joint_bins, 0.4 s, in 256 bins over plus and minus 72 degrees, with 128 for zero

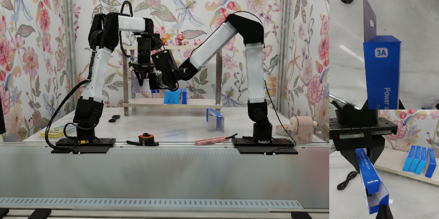R joints 79 96 51 24 62 17, 227 63 201, 95 27 -17, 28 -96 2, 0. L joints -30 109 109 -88 -3 -68, 316 134 187, 5 4 -100, 61 -79 0, 21. Camera -1071 -17 333, 98 4 -19, 4 -100 -1

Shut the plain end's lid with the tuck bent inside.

126 129 129 129 127 126 0 128 128 128 128 128 128 55
